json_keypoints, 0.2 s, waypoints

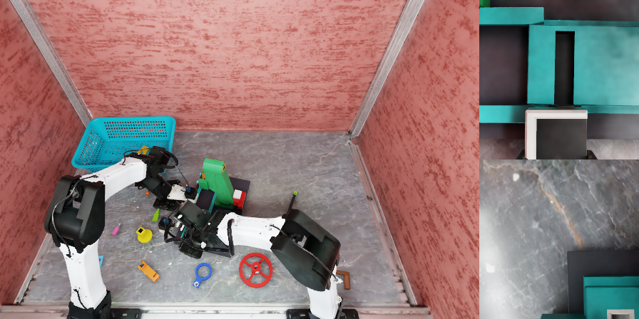R 208 96 53, 13 50 -86, 97 -25 0, 22. L 343 127 47, -10 -47 -88, -97 24 -2, 33. Camera -123 -66 882, 63 -1 -78, 0 -100 1
{"right": {"points": [192.9, 35.9, 155.5, 187.9, 101.1, 52.7, 228.4, 90.5, 52.5]}, "left": {"points": [354.5, 183.3, 152.6, 317.3, 133.6, 46.5, 368.8, 121.1, 47.5]}}

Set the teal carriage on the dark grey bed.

{"right": {"points": [192.8, 34.7, 154.2, 187.9, 98.3, 51.0, 223.6, 89.6, 50.4]}, "left": {"points": [357.2, 178.8, 149.4, 321.1, 129.3, 43.5, 367.4, 116.9, 44.4]}}
